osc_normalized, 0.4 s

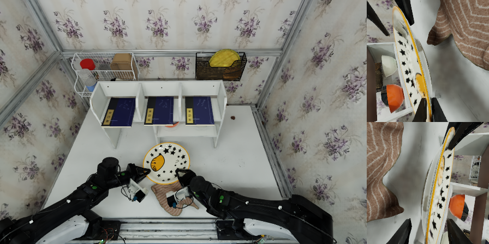R 191 -48 120, 69 60 -40, 28 29 92, 44. L 210 96 112, 44 -78 -44, -24 37 -90, 5. Camera -138 -65 864, 65 0 -76, 0 -100 0

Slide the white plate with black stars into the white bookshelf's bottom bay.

[-0.127, -0.168, 0.065, -0.027, -0.007, -0.040, 0.00, 0.002, 0.016, -0.006, 0.001, 0.002, 0.029, 1.00]
